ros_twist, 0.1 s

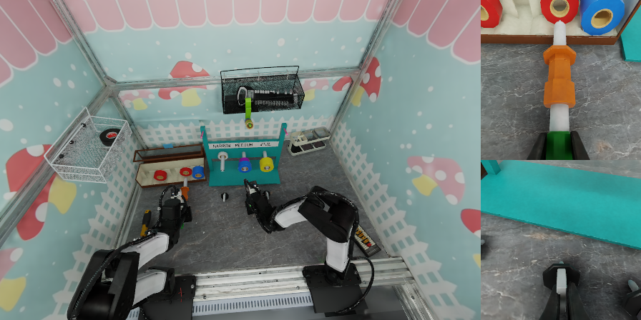R 344 -38 31, 80 20 -57, 24 -97 -1, 7. L 308 282 52, 77 4 -63, 6 -100 1, 21. Camera -96 34 852, 64 -3 -77, -7 -100 -1

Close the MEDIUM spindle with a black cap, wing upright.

right_twist: {linear: {x: 0.012, y: 0.008, z: 0.091}, angular: {x: 0.86, y: -0.27, z: -0.53}}
right_gripper: {position: 0.000}
left_twist: {linear: {x: 0.004, y: -0.004, z: 0.003}, angular: {x: 0.00, y: 0.00, z: 0.00}}
left_gripper: {position: 0.000}
